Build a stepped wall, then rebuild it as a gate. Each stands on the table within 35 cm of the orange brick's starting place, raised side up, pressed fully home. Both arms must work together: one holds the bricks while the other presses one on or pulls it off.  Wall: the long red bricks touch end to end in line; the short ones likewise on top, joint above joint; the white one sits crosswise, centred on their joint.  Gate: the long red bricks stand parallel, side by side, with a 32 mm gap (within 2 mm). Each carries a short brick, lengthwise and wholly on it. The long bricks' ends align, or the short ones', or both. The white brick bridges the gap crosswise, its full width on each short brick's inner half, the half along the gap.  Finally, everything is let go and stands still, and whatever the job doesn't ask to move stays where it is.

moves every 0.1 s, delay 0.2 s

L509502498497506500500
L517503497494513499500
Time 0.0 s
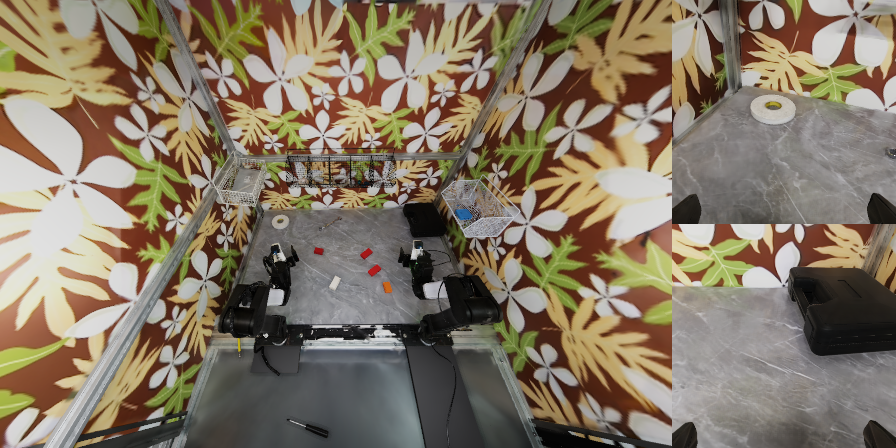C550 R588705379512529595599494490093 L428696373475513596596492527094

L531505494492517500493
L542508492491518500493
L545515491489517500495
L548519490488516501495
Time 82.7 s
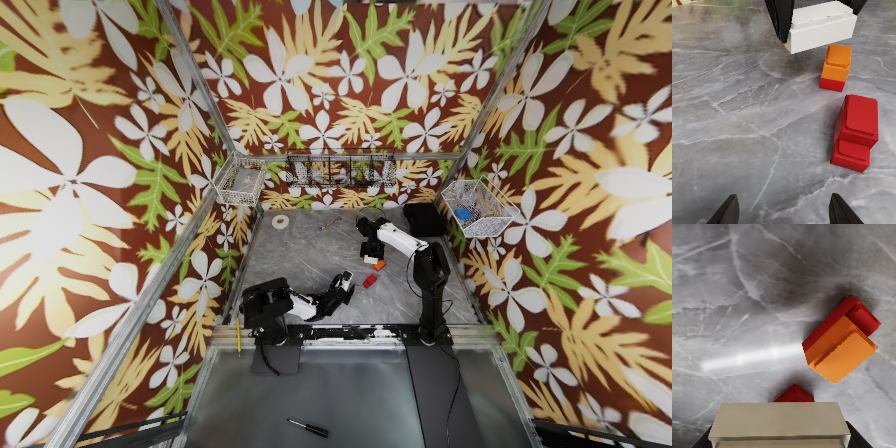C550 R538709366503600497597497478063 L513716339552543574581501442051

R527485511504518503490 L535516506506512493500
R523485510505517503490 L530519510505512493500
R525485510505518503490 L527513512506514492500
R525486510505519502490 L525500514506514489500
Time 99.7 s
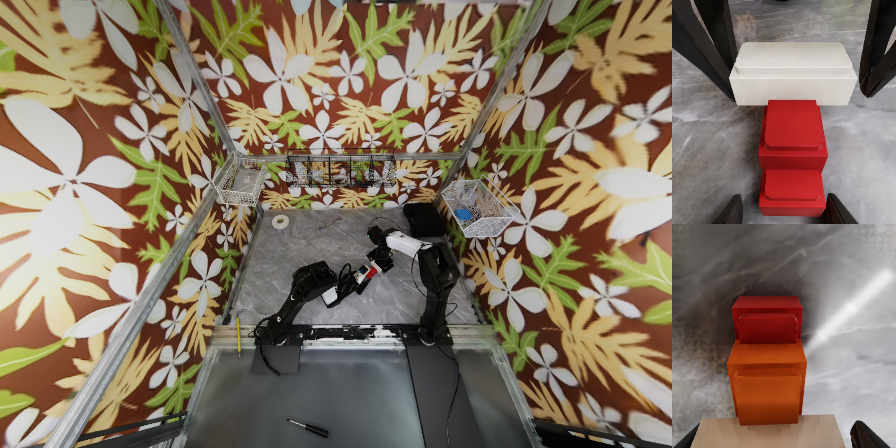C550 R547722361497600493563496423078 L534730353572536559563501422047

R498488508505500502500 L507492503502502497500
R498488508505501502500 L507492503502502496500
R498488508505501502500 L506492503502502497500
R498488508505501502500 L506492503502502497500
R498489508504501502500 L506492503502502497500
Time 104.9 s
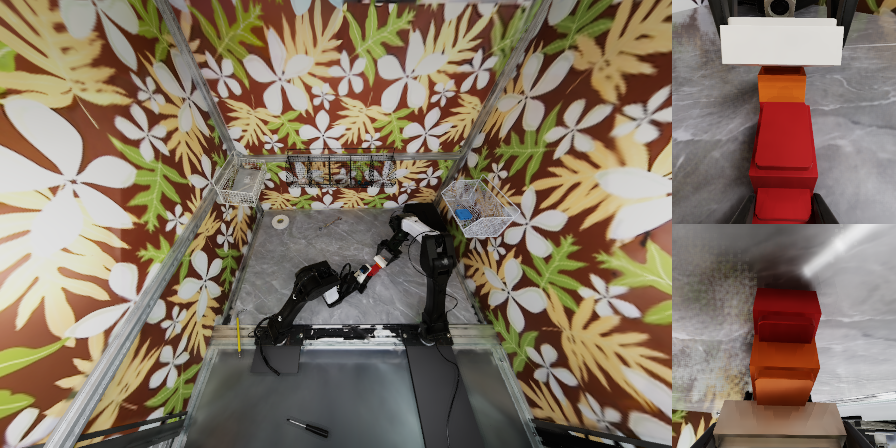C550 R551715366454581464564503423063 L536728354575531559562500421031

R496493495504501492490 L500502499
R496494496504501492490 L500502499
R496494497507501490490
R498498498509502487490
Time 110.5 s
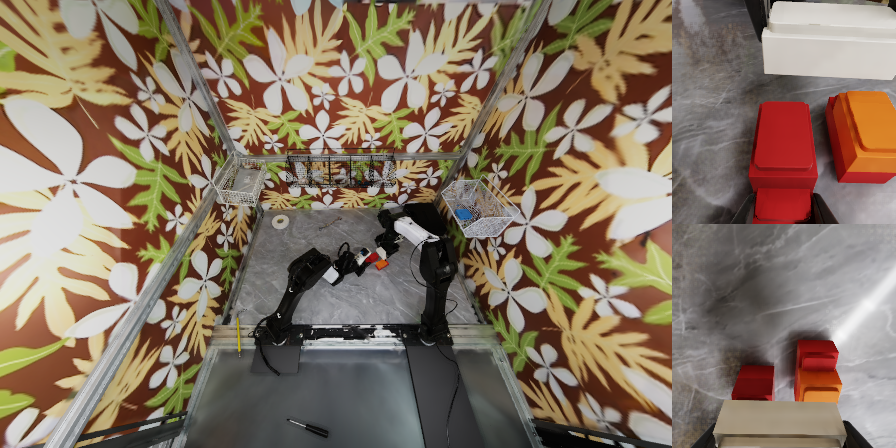C550 R554712377494600497551501414063 L537727373579539548552499415031

L503490502503500497490
L503490502502500497490
L502492501
L502494501
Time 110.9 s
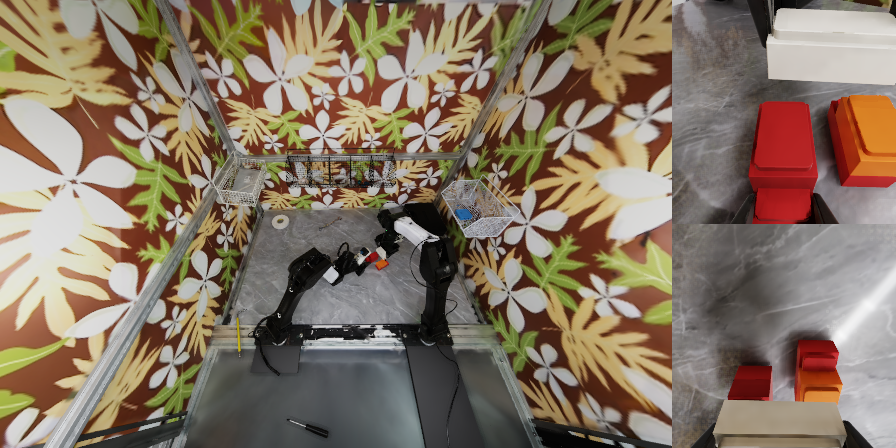C550 R554712377494600497551501414063 L537727374579537548552499415031

L501496500
L501497500
L501497500
L501498500
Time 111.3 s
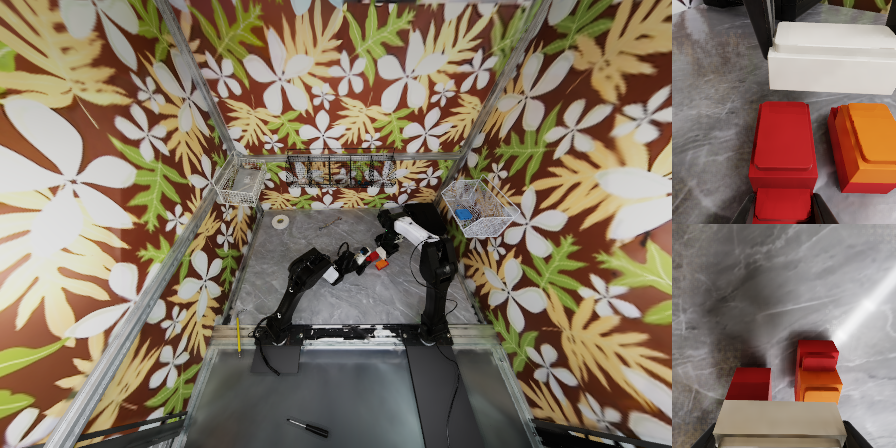C550 R554712377494600497551501414063 L538725374580535549552499415031

L501498500
L501498500
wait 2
L500501502
L501503505
R498503500 L501505506
R497506499 L500509506
R496508498499500500490 L498514503
R497509497 L497517501498501502490
R498512495 L497518500498501502490
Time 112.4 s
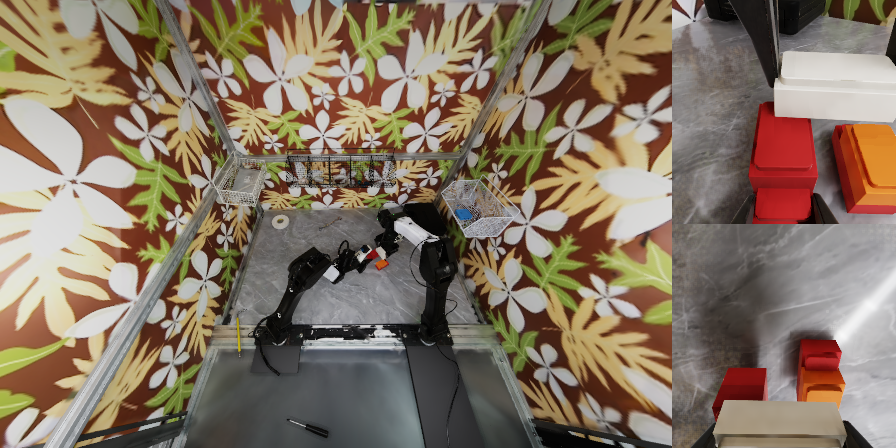C550 R554712378493600498552501414063 L539723376581533549552500415031

R498514495497499499490 L498517501
R499513494497499499490 L498515501
R499513494497499499490 L498513500
R500511494497500499490 L498511500
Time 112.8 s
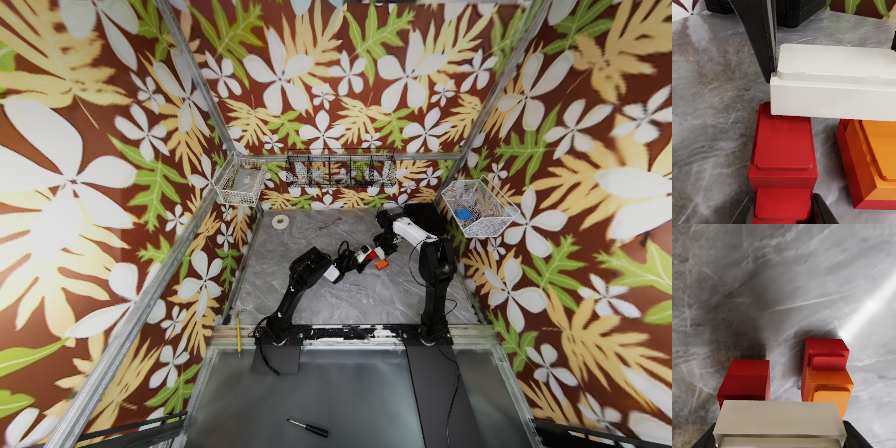C550 R552714378494600498552501415063 L539726377580534549552499415031

R501510495 L498510500
R501509495 L498511500
R502508495 L498510499
R501507495 L499507499
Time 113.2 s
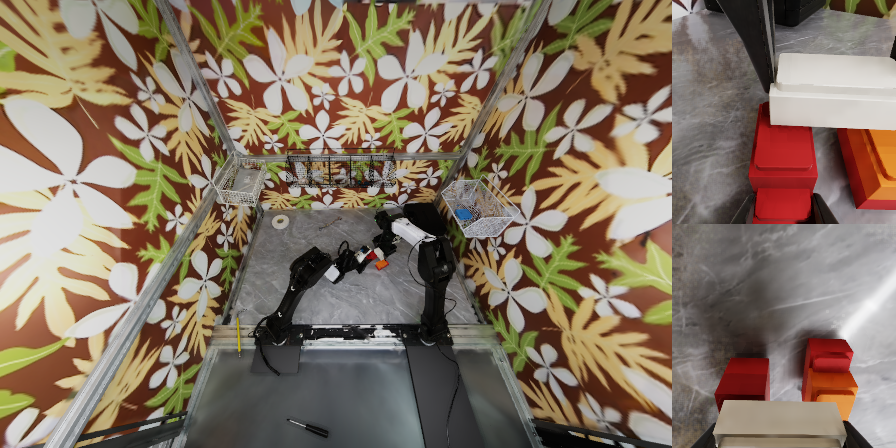C550 R552715377494600497552501415063 L539726377581534549552499415031

R501507495 L499502499
R501506495 L499502499
R501505496 L499502499
R501502498 L499502499
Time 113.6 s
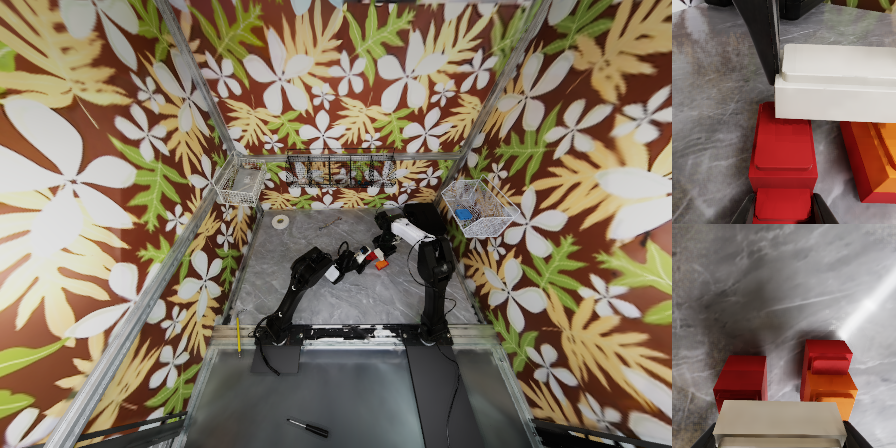C550 R552716377494600496552499415063 L538728377580535548552499414031

L499502500
L499502500
L499502499
L499502499
L499502500
L500502499
L499502500
R499502499 L499502500
R499503498
R498504498
R498503499
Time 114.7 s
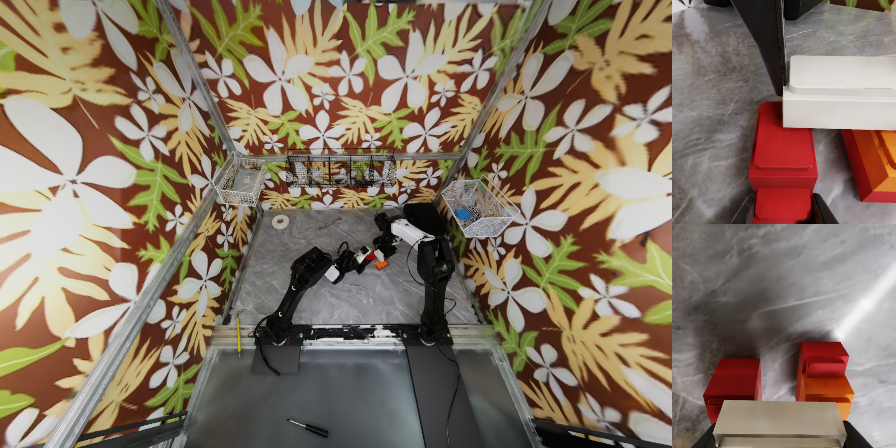C550 R552717376495600495552498415063 L538728377581535548552499414031

R498502500501499500490
R498502499
R498504498
R499506498
R498506498500498499490
R498505498500496499490
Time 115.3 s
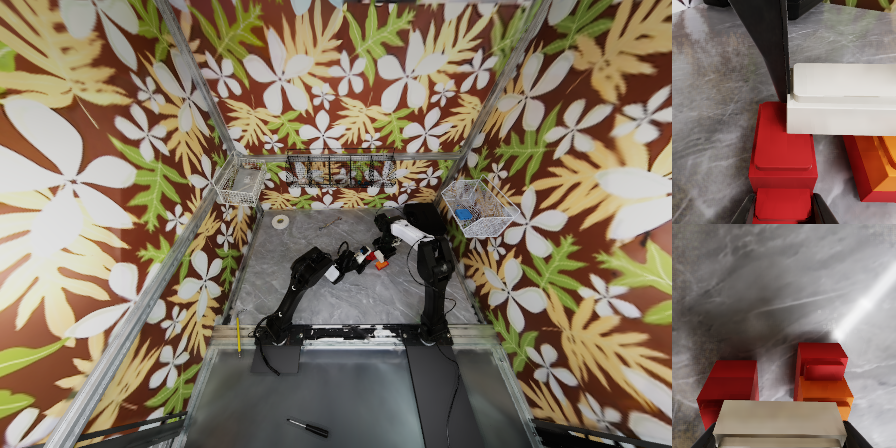C550 R552718376495600495552498415063 L538728377581535548551499414031

R497505498500500499490
R497505498500504499490
R496505499499499499490
R496505499499494500490
R496506499499497500490
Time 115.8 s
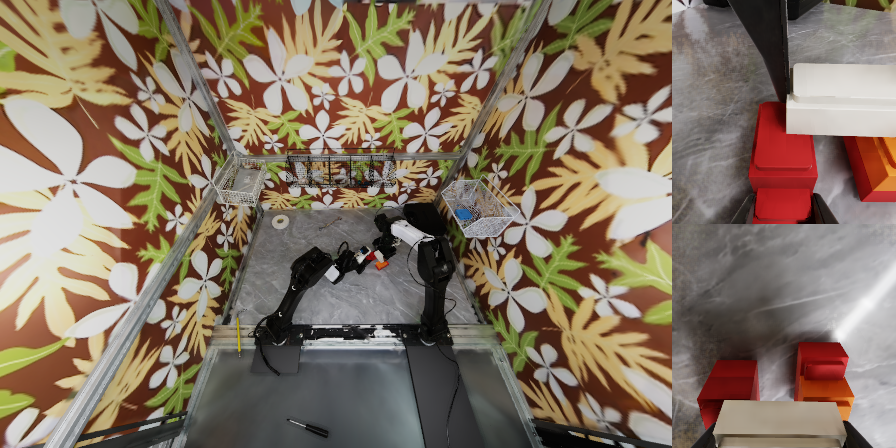C550 R552718375495600495551499414063 L538728377581535548551500414031

R496506499499503499490
R496506499499499499490
R497507500499494499490
R498508500499497499490
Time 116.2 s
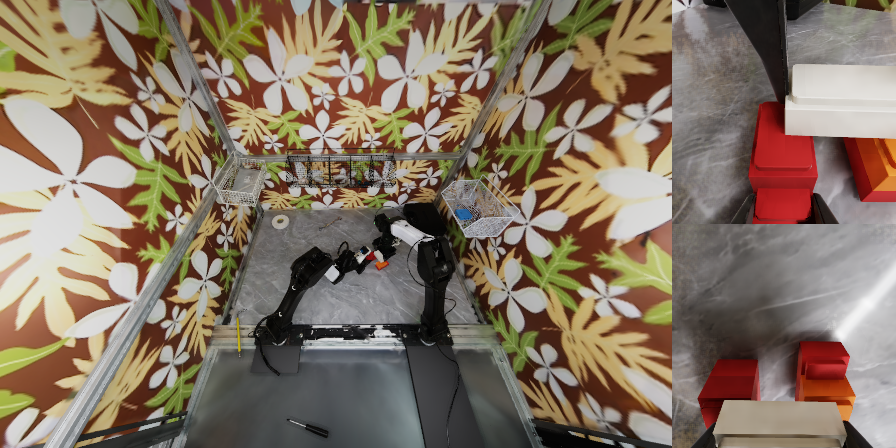C550 R552718375495600496551499414063 L538728377581535548551500414031

R498509499499501499490
R499510498498499499490
R499512498498496499490
R500512497498498499490
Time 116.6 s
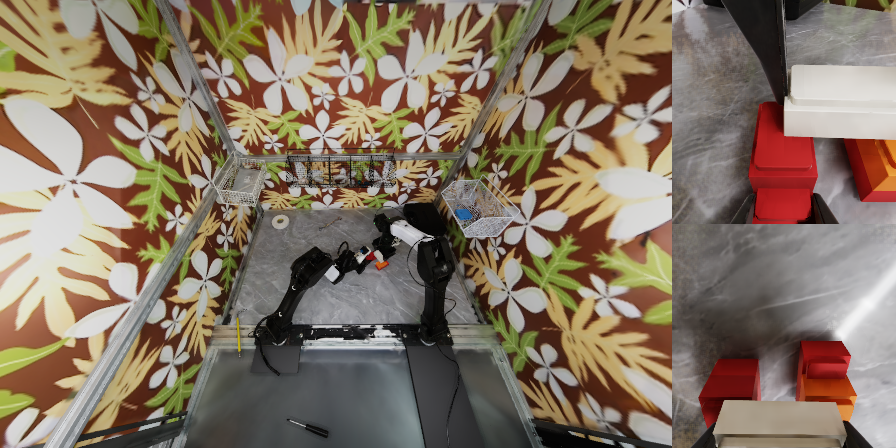C550 R552718376495600496551499414063 L538728377581535548551500414031

R500513496497500499490
R501515495496499500490
R501516494495498501490
R502517493494499502490
R502519492493499503490
R502519492493499502490
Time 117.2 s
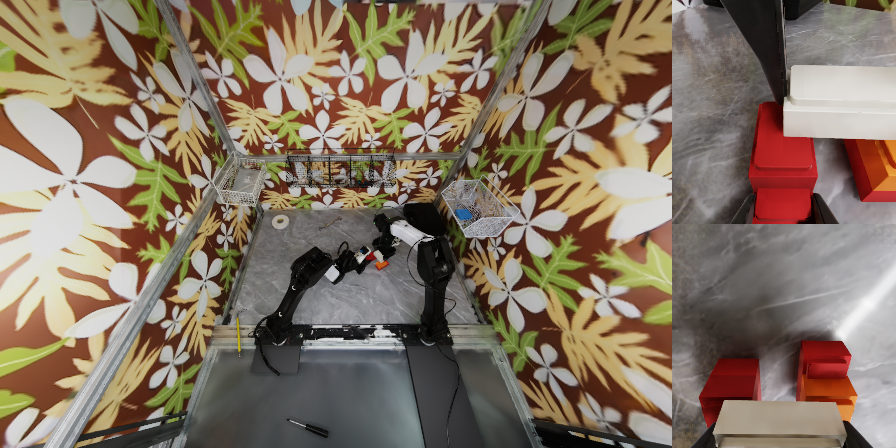C550 R552718376494600496551499414063 L538728377581535548551500414031

R502519492494498501490
R502519492497498495490
R503519493500498490490
R503519493500498490490
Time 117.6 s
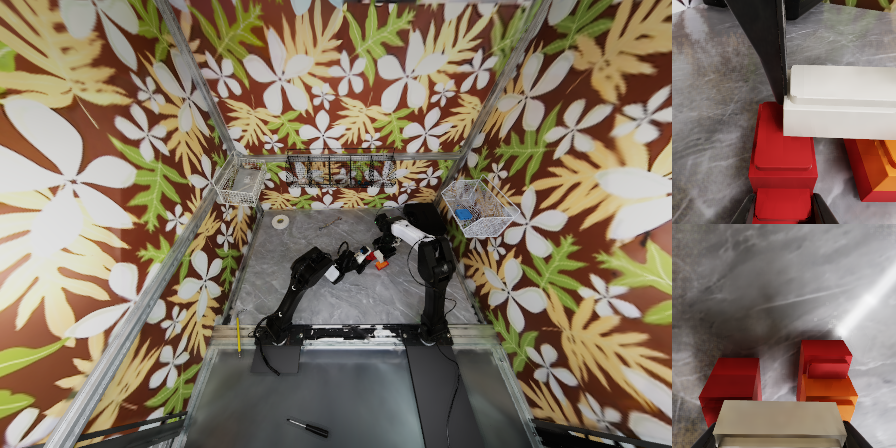C550 R552718376492600495551500414063 L538728377581535548551500414031

R503519493499499492490
R503519492495499499490
R503519492491500504490
R502518492492499502490
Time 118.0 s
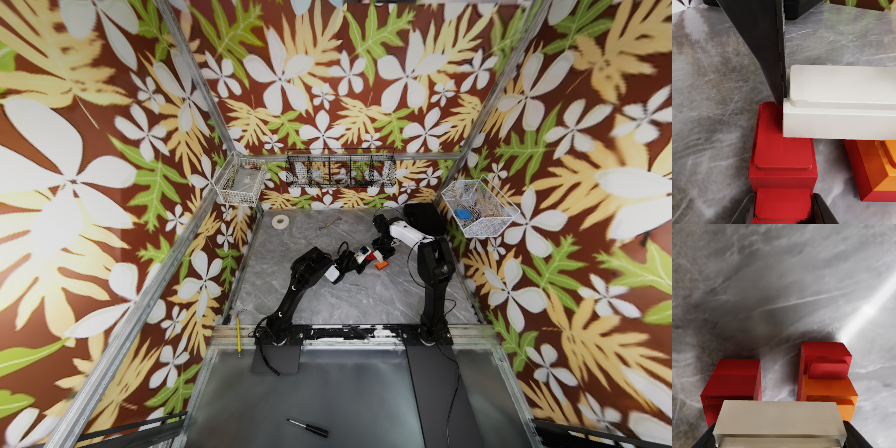C550 R551718376497600498552500415063 L538728377581535548551500414031

R502517493494499500490
R501512494496499498490
R501508496497499498490
R501508496497499498490
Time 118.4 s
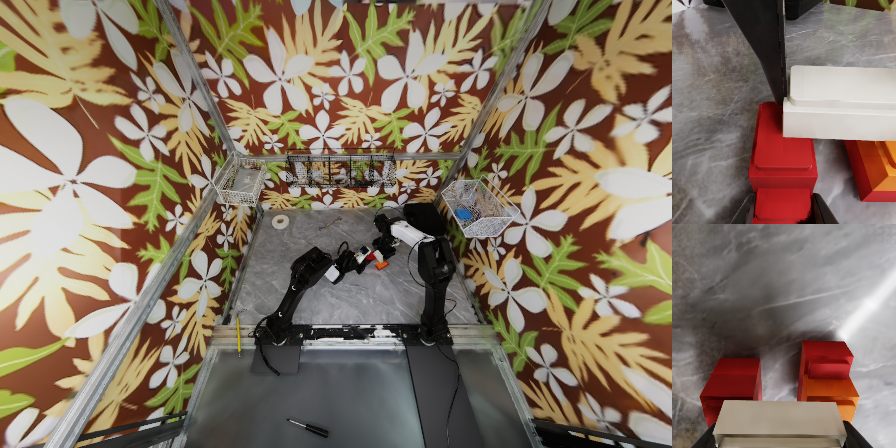C550 R552718376494600497551500414063 L538728377581535548551499414031

R501509496497499498490
R501509496497499498490
R501509496497499498490
R501509496497499498490
R501509496497499498490
R501509496497499498490
R501509496497499498490
R501509496497499498490
R501509496497499498490
R501509496497499498490
R501509496497499498490
R501509496497499498490
R502494499498499499490
R503479502499499499490
R507479505
R510480509
R511489506
R510494503
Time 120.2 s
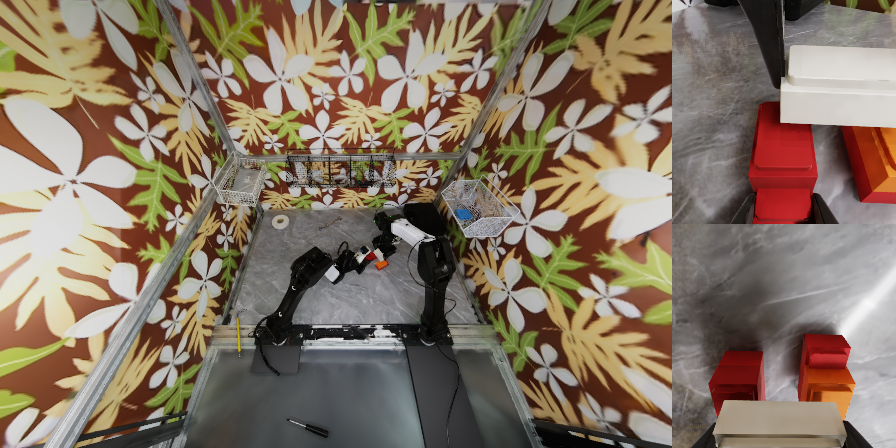C550 R551715377494600497552500414063 L538728377581534548552498414031

R507496502
R504496502
R503495503
R501498503
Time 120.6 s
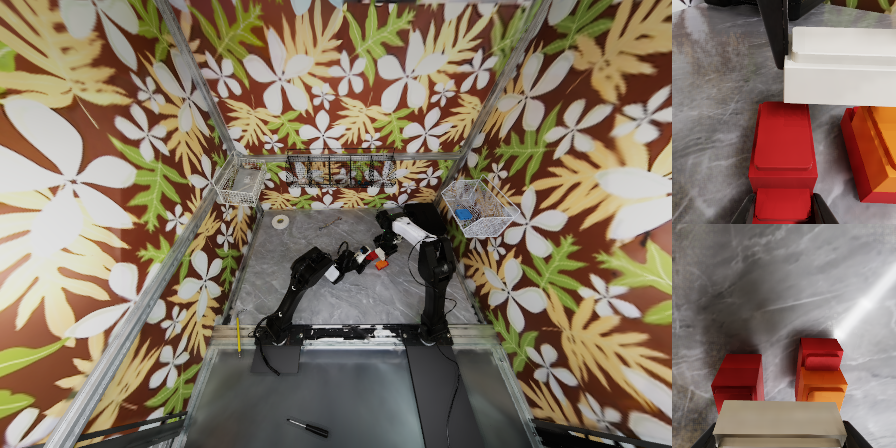C550 R553714377495600495552499414063 L538728377581534548552498414031

R500502501
R499505499
R499506499
R499509498
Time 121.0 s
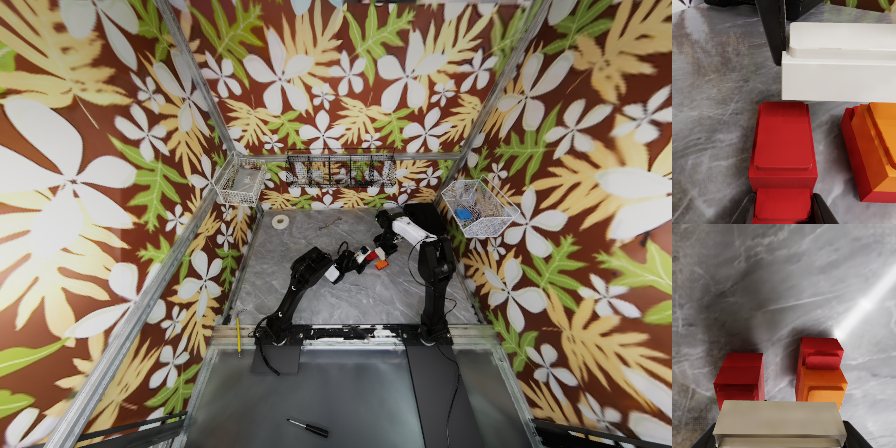C550 R553713377494600495552499415063 L538728377581535548552499414031

R498510497
R498509497
R497508498
R496507498
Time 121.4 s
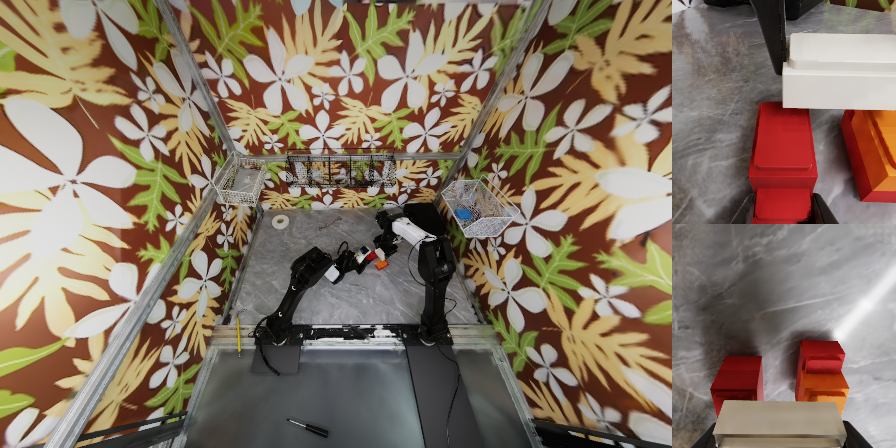C550 R553715377494600495552499415063 L538728377581535548551499414031

R497507498
R497506497
R498505498
R498504498
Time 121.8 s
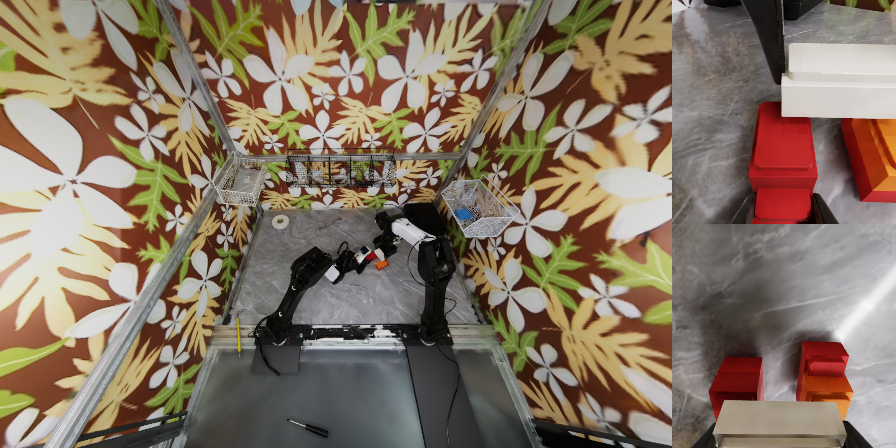C550 R553716377494600496553500415063 L538728377581535548551499414031

R498504498
R498504498
R499504498
R500503498
hold
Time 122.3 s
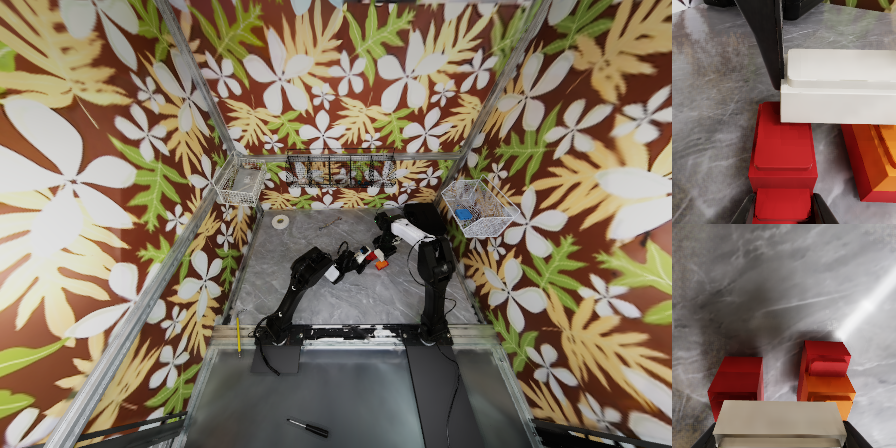C550 R552716376494600496553499415063 L538728377581535548551499414031

hold
hold
hold
R499501499
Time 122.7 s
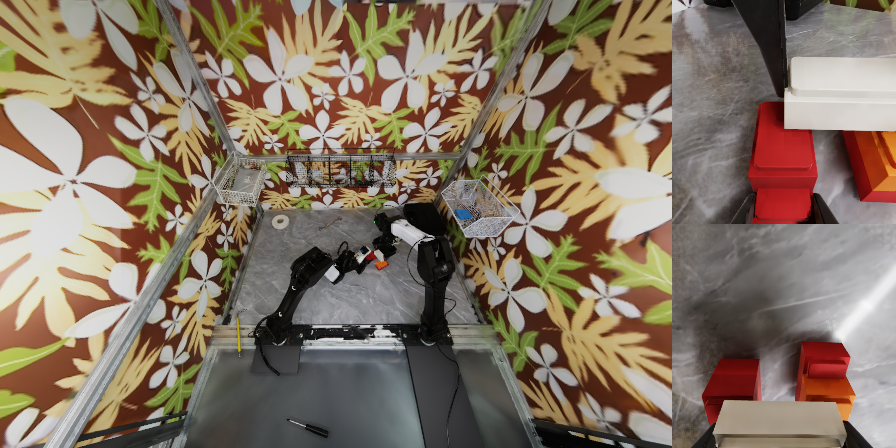C550 R552717376495600496552499415063 L538728377581535548551499414031

R499502498
R498503498
R498502498
R499502499
R498502499
R499504498
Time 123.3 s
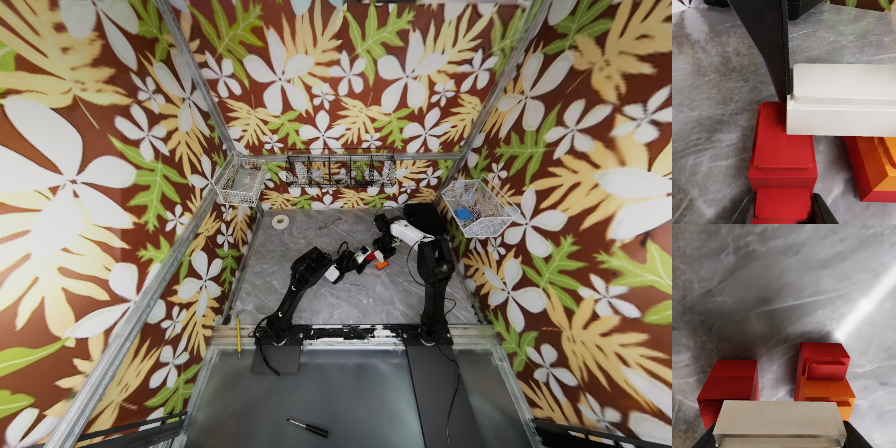C550 R552718376495600496552499415063 L538728377581535548551499414031

R499506497500501500490
R499506497500499500490
R498505497499497500490
R498505497499501500490
R497505498499505500490
R497505498499500500490
R497505498499494500490
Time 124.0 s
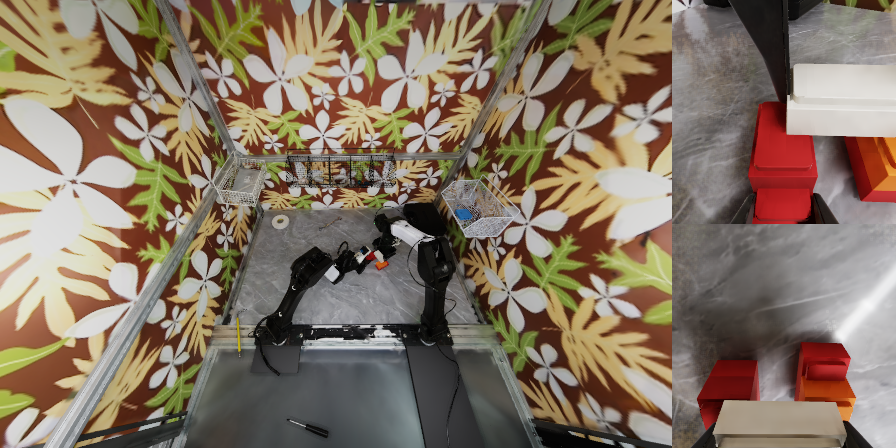C550 R552718376495600496551499414063 L538728377581535548551499414031

R497505499499498500490
R497506499499503500490
R497506499499500500490
R497507499499495500490
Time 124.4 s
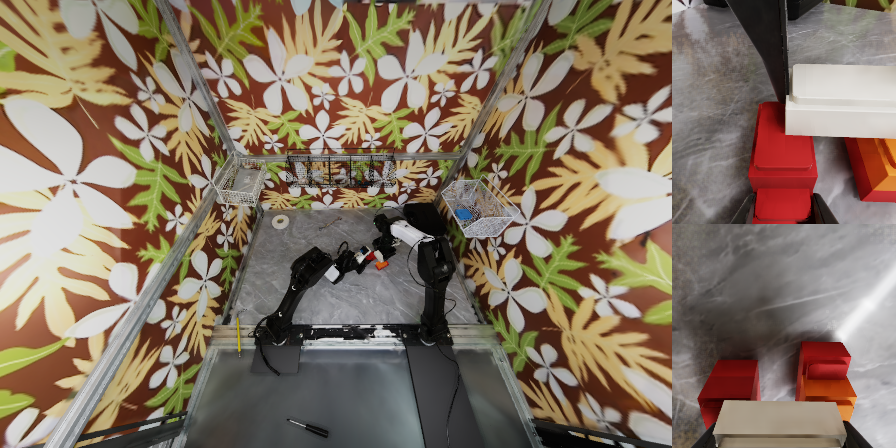C550 R552718376495600496551499414063 L538728377581535548551499414031

R497508499498497500490
R498509499498501500490
R498510498498499500490
R499512497497496500490
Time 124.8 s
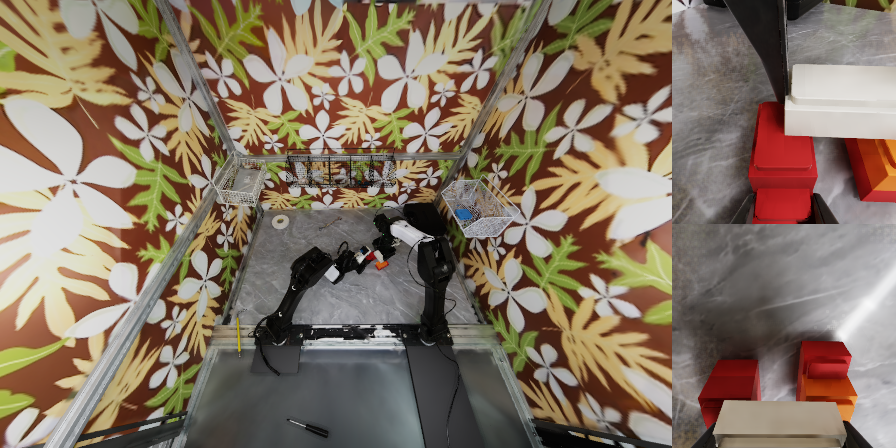C550 R552718376495600496550499414063 L538728377581535548551499414031

R499513496497498499490
R500513496497500499490
R501515494496499500490
R501516493495498502490
R501518492494499503490
R501519491493499504490
R501519491493499503490
R501518491493498502490
R502518492497498496490
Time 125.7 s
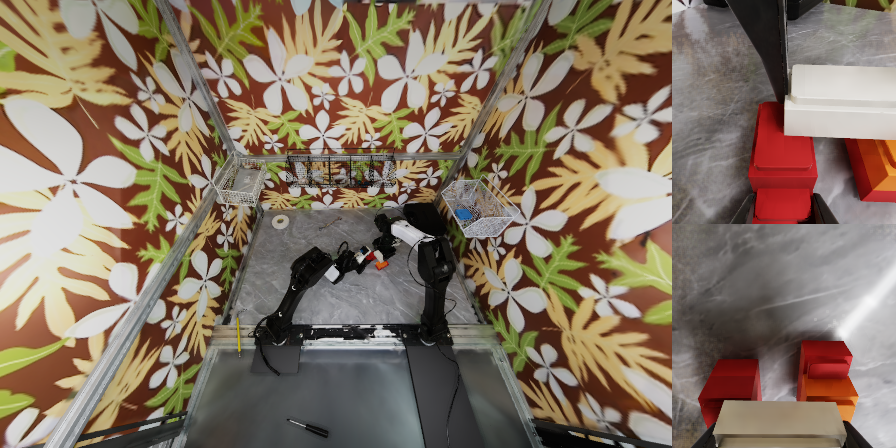C550 R552718376493600496550500413063 L538728377581535548551499414031

R502518492500498491490
R502519492500498491490
R503519492498498492490
R503519492494499499490
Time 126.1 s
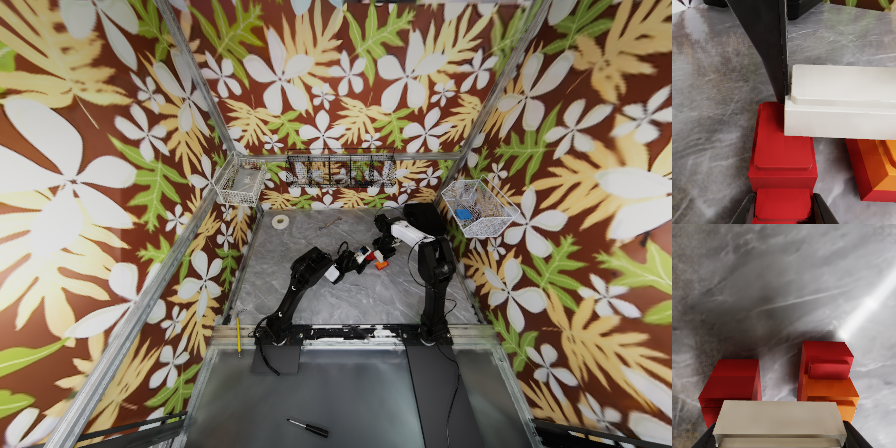C550 R552718376496600499551501414063 L538728377581535548551500414031

R502519492490499505490
R502518492492499503490
R500517492493499501490
R500512494495499499490
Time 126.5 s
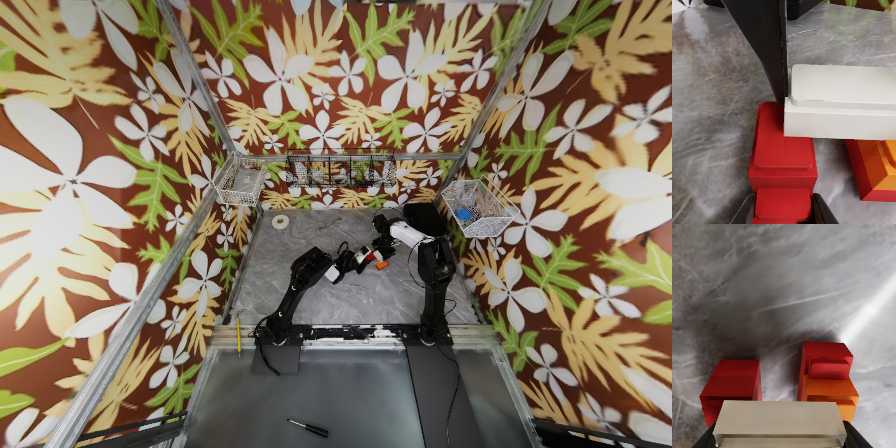C550 R552718376495600498551501414063 L538728377581535548551500414031

R500508495496499499490
R500509495496499499490
R500509495496499499490
R500509495496499499490
R500509495496499499490
R500509495496499499490
R500509495496499499490
R500509495496499499490
R500509495496499499490
R500509495497499499490
R500509495497499499490
R500509495497499499490
R500509495497499499490
R500509495497499499490
R501494498497499500490
R502479501498499501490
R502480501
R506481505
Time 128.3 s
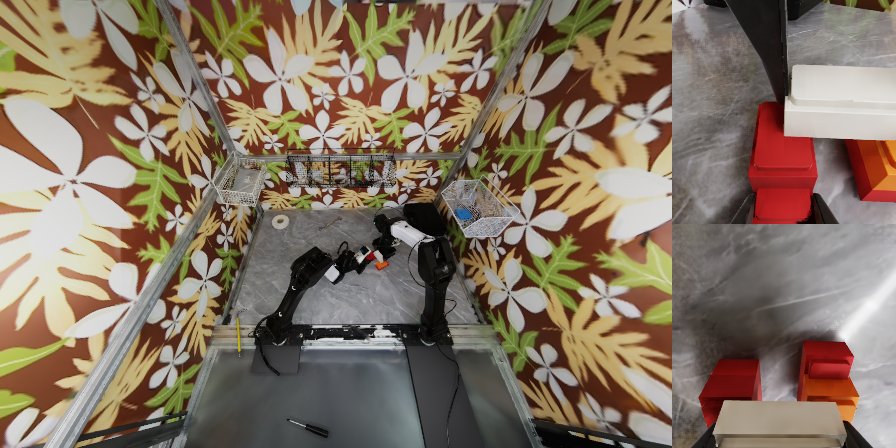C550 R552718376495600497551500414063 L538728377581535548552499414031

R510485508
R509488507 L499494498
R507490506 L497488497
R503492503 L497487491501502501490
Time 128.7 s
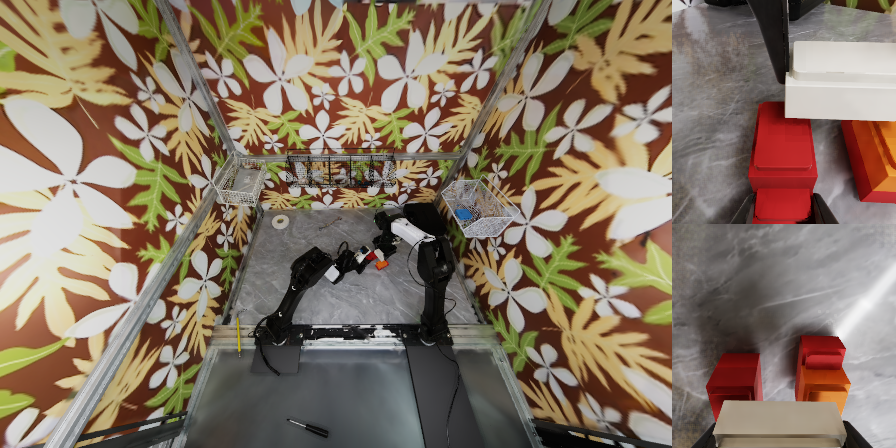C550 R553715377495600495551498414063 L538728377581534548552498414031

R501492502 L498487486
R501492503 L501487484502503500490
R501492503 L503486485503503499490
R500493503 L504486490503503499490
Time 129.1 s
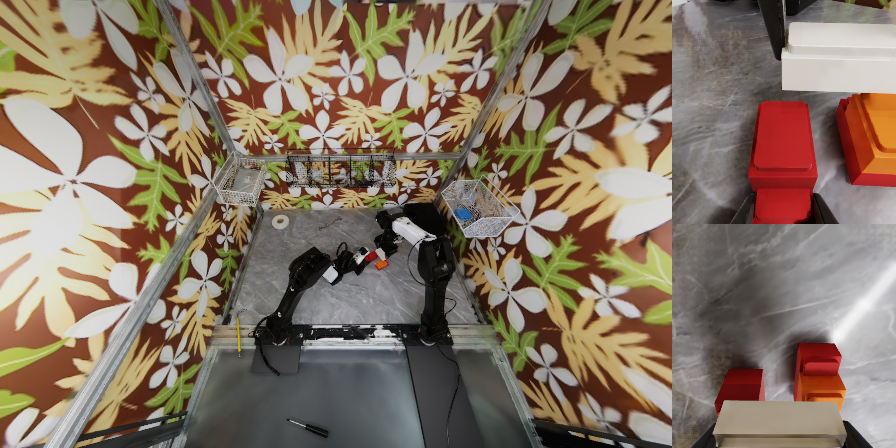C550 R554714377496600495551498414063 L536728374580537548552498414031

R500495502 L506486492503503499490
R500496501 L508486494503503499490
R500498500 L508486494503503499490
L508486494503503499490
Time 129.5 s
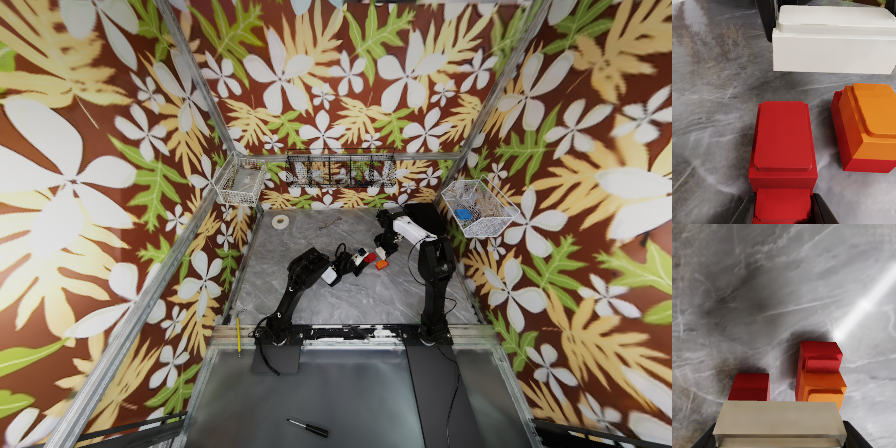C550 R554713378494600495552499414063 L535728373580537547552498414031

L508487497503503499490
L509488501503502499490
L508489504503502498490
L509489506504502498490
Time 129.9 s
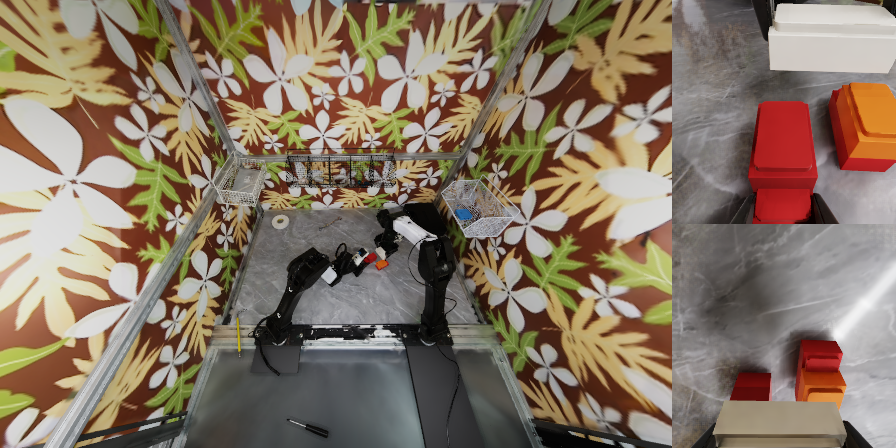C550 R554713377494600495552499415063 L535728373580538547552498414031

L509489508504502497490
L508490508504502498490
L508490509504502497490
L507490508504502497490
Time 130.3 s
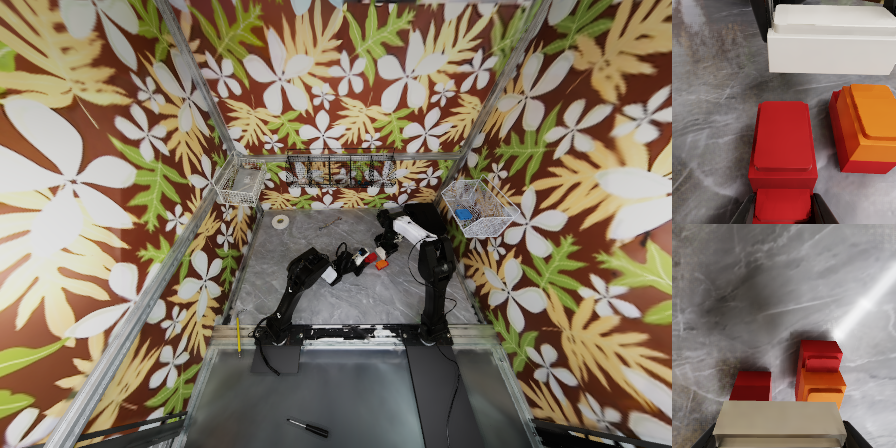C550 R554713377494600495552499415063 L535728373580539547551498414031

L507490507504502497490
L507491507504502497490
L506491507504501497490
L506490507504501496490
